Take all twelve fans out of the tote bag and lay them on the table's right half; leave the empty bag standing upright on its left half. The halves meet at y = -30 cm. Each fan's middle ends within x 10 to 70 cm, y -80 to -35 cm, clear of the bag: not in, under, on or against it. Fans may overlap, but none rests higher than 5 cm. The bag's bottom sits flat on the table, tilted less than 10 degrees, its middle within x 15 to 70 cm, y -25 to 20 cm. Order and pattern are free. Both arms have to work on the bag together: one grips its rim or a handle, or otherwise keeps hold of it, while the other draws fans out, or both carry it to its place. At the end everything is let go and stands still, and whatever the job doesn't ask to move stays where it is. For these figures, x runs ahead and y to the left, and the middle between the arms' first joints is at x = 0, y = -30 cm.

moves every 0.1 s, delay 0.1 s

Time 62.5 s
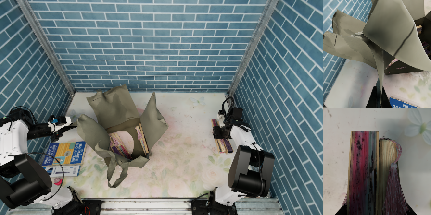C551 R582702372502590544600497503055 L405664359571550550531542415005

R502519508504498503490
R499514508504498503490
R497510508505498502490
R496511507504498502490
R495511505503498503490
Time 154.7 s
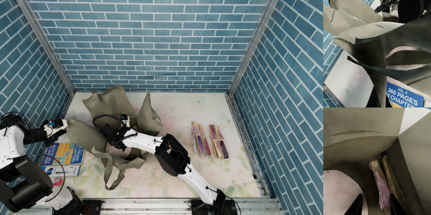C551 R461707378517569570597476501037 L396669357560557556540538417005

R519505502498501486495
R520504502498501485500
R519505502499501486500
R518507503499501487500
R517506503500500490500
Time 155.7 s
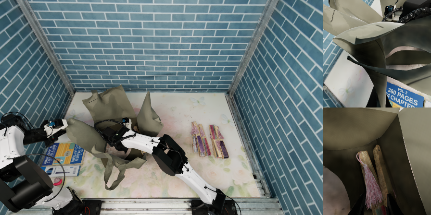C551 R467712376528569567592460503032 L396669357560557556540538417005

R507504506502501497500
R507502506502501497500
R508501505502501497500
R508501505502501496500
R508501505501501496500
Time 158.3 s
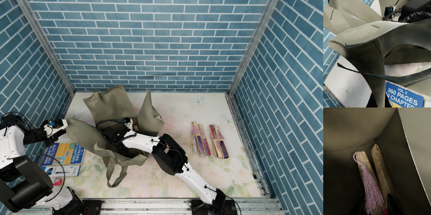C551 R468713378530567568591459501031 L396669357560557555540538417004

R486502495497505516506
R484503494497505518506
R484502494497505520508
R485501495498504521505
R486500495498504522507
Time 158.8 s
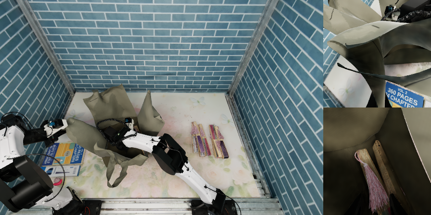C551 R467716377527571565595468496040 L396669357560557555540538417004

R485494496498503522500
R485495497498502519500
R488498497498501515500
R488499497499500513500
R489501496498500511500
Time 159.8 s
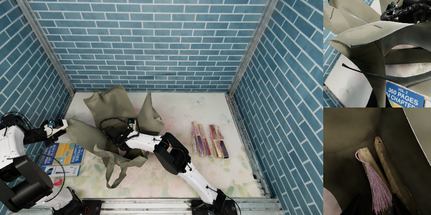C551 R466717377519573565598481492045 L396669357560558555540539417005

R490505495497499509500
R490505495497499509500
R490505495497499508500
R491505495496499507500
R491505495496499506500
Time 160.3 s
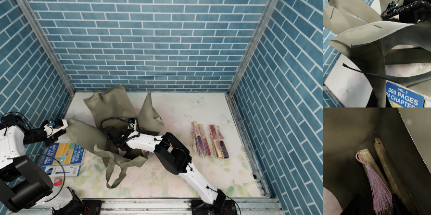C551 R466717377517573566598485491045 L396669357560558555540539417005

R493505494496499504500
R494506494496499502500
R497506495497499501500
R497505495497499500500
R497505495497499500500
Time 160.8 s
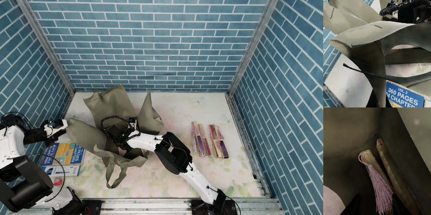C551 R465717378515574565599489490045 L396669357560558555540538417005

R497505495497499500500
R497505495497499500500
R497506495497498500500
R497505495497499500500
R497505495497499500500
R498505495497499500500
R498505495497499500500
R496505494497499500500
R494506494497499500500
R492506493497499500500
R491506493497498499500
R492506492498498498500
R494507493499499496500
R497507493500499495500
R499507494500499494500
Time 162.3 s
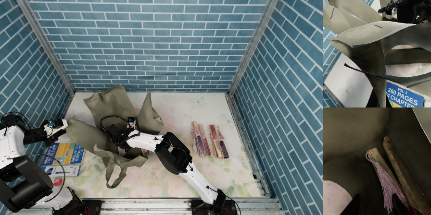C551 R462716377510577563599495491045 L396669357560558556540538417005

R502508495500499493500
R502508495500499493500
R502507495500499493500
R503507495500499493500
R504507496500499494500
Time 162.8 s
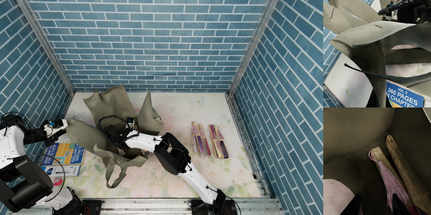C551 R461716377511576564599494491045 L396669357560558556540538417005

R505506497499500496500
R504506498499500497500
R504505498498500497500
R504505498498499497500
R504505498
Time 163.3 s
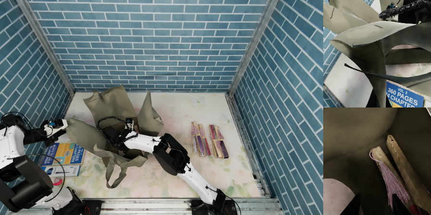C551 R461717376512575565599492491045 L396669357560558556540538417005

R504505498
R504505498
R504505498
R504505498
R504505498
R504505498
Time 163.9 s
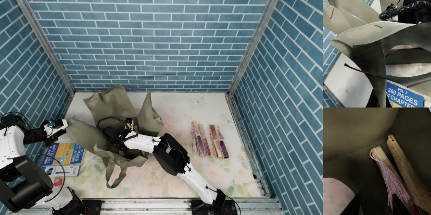C551 R461717376512575565599491492045 L396669357560558556540538417005

R504504498
R504504498
R503495498
R501486497
R500474492498496501500
R498462488498492502500
R496449484499487505500
R492433483502483508500
R490430490505485509500
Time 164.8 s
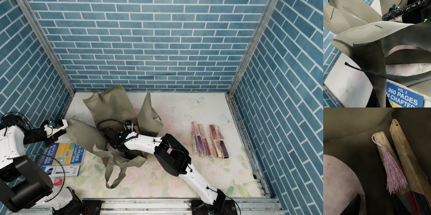C551 R462718369510582556599486502045 L396669357560558555540538417005

R483419496508487512500
R483426507511492513500
R484424504511492512500
R485421502511492512500
R487426504511494511500
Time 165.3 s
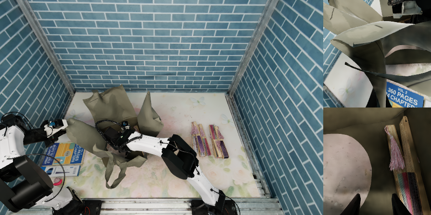C551 R460709362500586551598489519045 L396669357560558555540538417005

R484419502511494512500 L496503499499499501500
R485424508512497512500 L496504499
R487429512513499512500 L497503499
R486424508513498512500 L494507498498498503500
R489427510513499512500 L494507498498498503500
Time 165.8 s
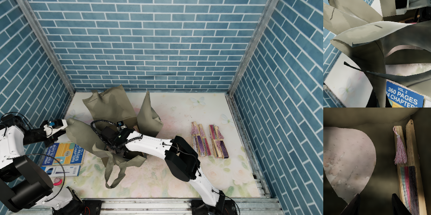C551 R457703357496587549596489527045 L396669357560558556540538417005

R489429512513500513500 L494507498498498503500
R489428509513499513500 L492509498497498504500
R483422506513499513500 L486515496495496507500
R482423508514499514500 L487515497495496507500
R484430511514500514500 L488514497495497506500
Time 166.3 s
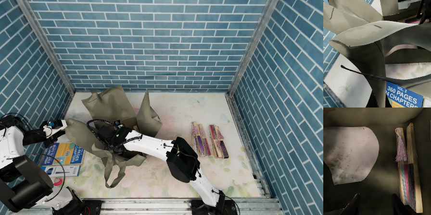C551 R454696355493587548595490531045 L394670357559558556542538417005

R487438508513501510500 L486518495494496508507
R485438509513502510500 L482523494492494510500
R478437509514502511500 L478528493491493512500
R480447509514504510500 L476531492489493514500
R485455511513505507500 L472537492487492516500
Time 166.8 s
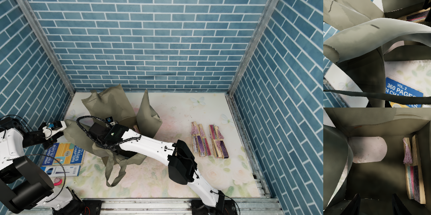C551 R447686352486586550593495535045 L393672356557559558544538419004

R493459514513506507500 L469542491485491518500
R498458516513506508500 L466547490483490521500
R501457517513506509500 L462553490482490522500
R500456518513506509500 L459559490480490523500
R499456518513506510500 L458559490480491523500
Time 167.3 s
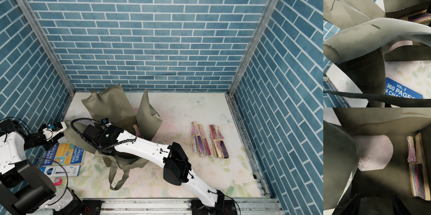C551 R444686350488586550593492535045 L393672355555557561548539421004

R499456518513506510500 L456563490479492524500
R498458517512505510500 L457561490479492525500
R497461514511504510500 L458560490479493526500
R498466511508503508500 L457563489478494527500
R500474507506502506500 L457563489477494527500
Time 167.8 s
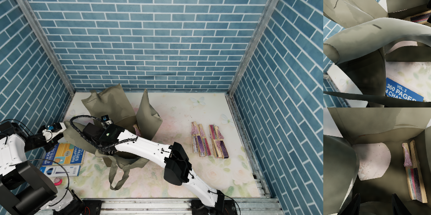C551 R444681353487581557595494532045 L393673355554555564551539423004

R500486503503501503500 L457562489477494527500
R502501501 L457562489477494527500
R501510500 L458562488477495527500
R501513499498500497500 L458561488477495527500
R501513499498500497500 L458561488477495527500
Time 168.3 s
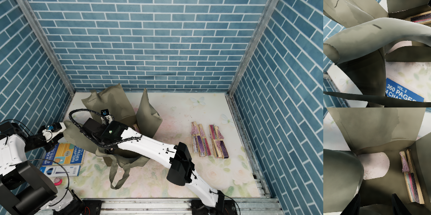C551 R444673355482577562595498530045 L393673355554555564552538424004

R501513499498500497500 L458561488477495527500
R500511499498500497500 L458561488477495528500
R499508499 L458561488477495527500
R499508499 L458561488477495528500
R499507499 L458561488477495528500
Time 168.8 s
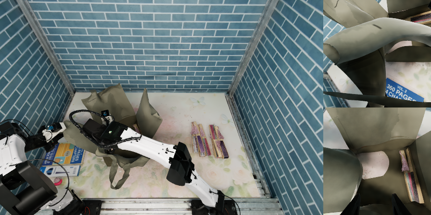C551 R444674355484578561595497530045 L393673355554555564552538424004

R500503499 L458561488477495528500
L458561488477495528500
R500500500 L500500500500500500500
R500500500
L498504500
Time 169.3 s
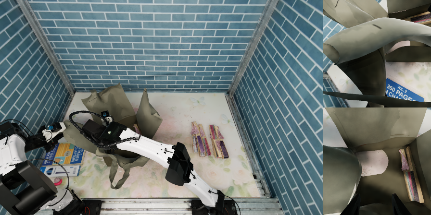C551 R444676355485578560595496530045 L393673356554554564552538424004

L497505500
L497505500
L497506500499500500500
L497508500499500498500
L497509501500500497500
L498510500500499496500
L499510500500499495500
R499498500 L500511501500499494500
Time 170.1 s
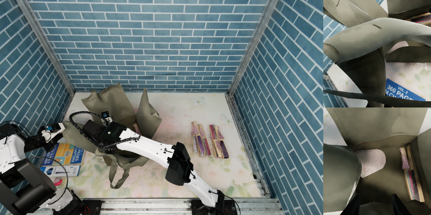C551 R444677354485579560595495530045 L392674356555552565553538424004

R499497500 L501511501500500493500
R500497500 L501512501500500492500
R500497500 L502512500500500492500
R500497500 L503511500500500493500
R501497500 L503509500500500495500
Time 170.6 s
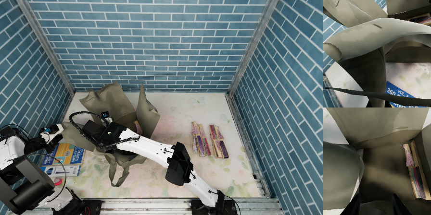C551 R444677355485579560595496530045 L391676356558546567556536426004

R501497500 L502508500499500496500
R500497500 L502507499498500497500
R500497500 L502506499498500497500
R500497500 L502506499498500498500
R500497500 L502506499498500498500
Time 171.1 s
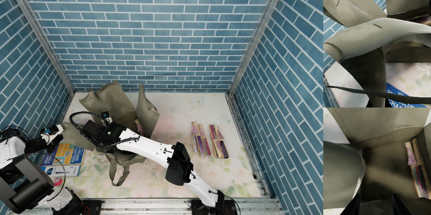C551 R444677355485579560595495530045 L392676356559544567557536426004

R500497500 L502506499
R500497500 L501505499
R500497500 L501504499
R500497500 L501503499
R500497500 L500503499
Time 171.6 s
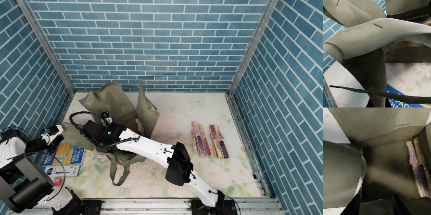C551 R444677355485579560595496530045 L392677356560543567558535426004

R500497500 L500503499
R500497500 L500503499
R500497500 L500503499
R501497501 L499503499
R501497501 L499503499
R500497500 L500503499
R500498500 L500503499
L500502499
L500502499
L500502499
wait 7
L500505499500500497500
L501508500501500495500
L502512501502500492500
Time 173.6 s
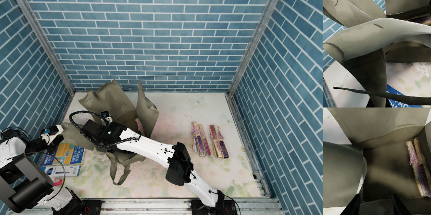C551 R444676355484578560595496530045 L392677356560543567558534426004

R500502499 L502515502503500490500
R500502499 L503516502503500490500
R500502500 L503516502503500490500
R501502500 L503515502503501492500
R500502500 L503514502503501494500
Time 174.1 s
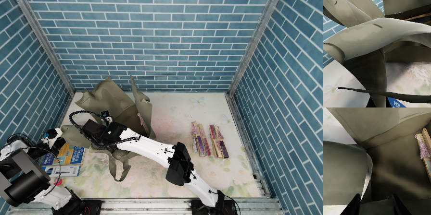C551 R444676355484578560595496530045 L393682357565530570565526428004

R500502500 L502510502503501497500
L501508502503501499500
L501508502503501499500
L501508502
L501508503503501499500
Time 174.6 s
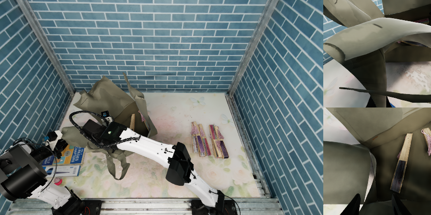C551 R444676355484578560595496530045 L394686357567523570567522429004

L501509503503501499500
L500507503503501500500
L500505502503501502500
L500502502502501504500
L500501502502501505500
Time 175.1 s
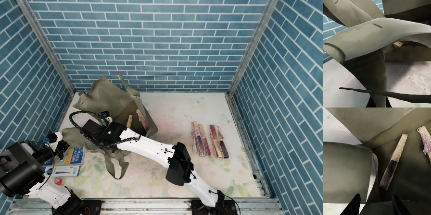C551 R444676355484578560595496530045 L394688357568518571569518430004

L499501502502501505500
L499501502502501505500
L499500502502501505500
L499500502502501505500
L499500502502501505500
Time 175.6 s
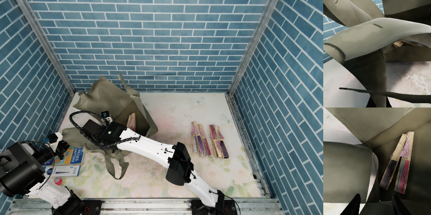C551 R444676354485579560595496530045 L395688357568517571569518430004

L499500501501501505500
L498501501501501504500
L498501501501500503500
L498501501
L498501501
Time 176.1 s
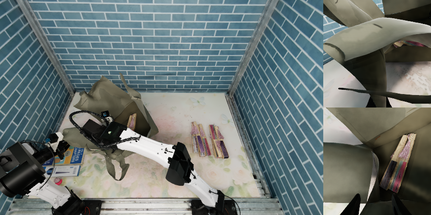C551 R444675355484578560595496530045 L395688357568518571568520429004

L498501500
L498501500
L498501500
L498501500
L498497500499500504500
L498493499498500507500
L497488499497501510500
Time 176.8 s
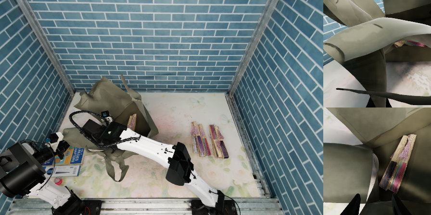C551 R444675355484578560595496530045 L395688358568519571567522429004

L497486499496500511500
R502503502499500499506 L497485498495500510500
R504505505499500499506 L499484498495500509500
R505507506498500499506 L499483498495500508500
R506509508497500499500 L500480499496499506500
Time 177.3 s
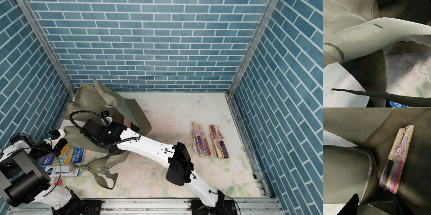C551 R444675355484579560595496530051 L393684357564536568561531427004

R507511509496500499500 L503477499498499504500
R507511509496500500500 L504475500499499503500
R508513511496501500506 L504476500499499501500
R508513512496501500506 L505477500499499500500
R507514512496502501508 L506478500500499499500
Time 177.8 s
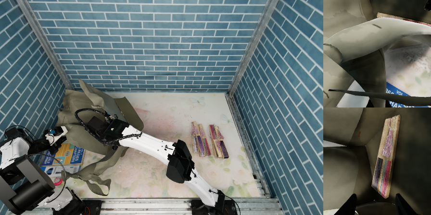C551 R447680358486581556596497528057 L393680357558549565554536424004

R507518513496503501505 L506479499500499499500
R506524514495505501507 L507480499500500498500
R504527514496506502505 L507481500500500497500
R502523511497505502500 L507484500501500495500
R502525509497505502505 L508485500502499494500
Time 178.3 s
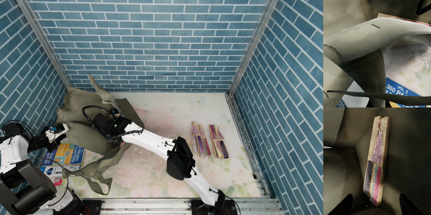C551 R449685363488584554597498524067 L393677357553556563551539423004

R501523508496505502505 L507485499502499494500
R501522509497506502500 L508485500502499494500
R502521509497506501500 L508485500502500494500
R502516507498505501500 L507486501502500493500
R502513506498504501500 L507486501502500493500
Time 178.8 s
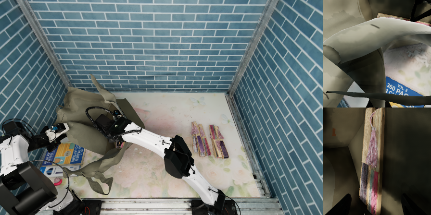C551 R450692366490585552598500519071 L393676356552558563550539423004

R502511506498504502500 L507487500502500492500
R502512506498504501500 L507487500503500492500
R502514507498504501500 L508488501503500492500
R502514506498504501500 L507490500503500493500
R501510505499503501500 L507490500503500493500
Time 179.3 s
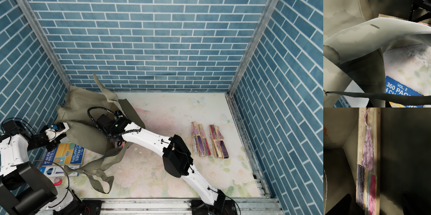C551 R451695367492586550599500516071 L393675356551559563551538423004

R500507503 L507491500503500494500
R500506502 L506491501503501495500
R500506501 L506493501503501496500
R500506501 L504495501503501497500
R500506501 L502497501
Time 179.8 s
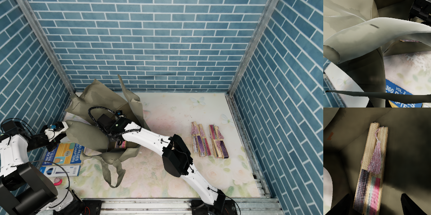C551 R451695368492586550599501515071 L394674356554556564553536423004

R501507501
R501507501
R501506500
R501503500
hold
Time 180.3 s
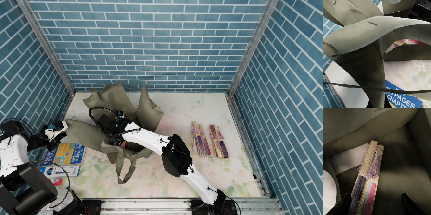C551 R451697368492586550599501514071 L395673356554555564553536424004

hold
R500498500
R500498500
R500498500
R500498500
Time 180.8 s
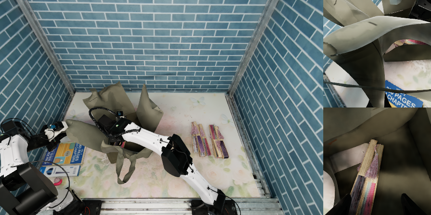C551 R451697368492586550599501514071 L394673356554555564553537424004

R500498500
R500498500
R500498500
R500498500
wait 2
R503499502 L503500501500502500505
R506499503501501500500 L506500502500503500500
R510500505502502500500 L508500503499505499500
R512498507503502500500 L509500503499506499500
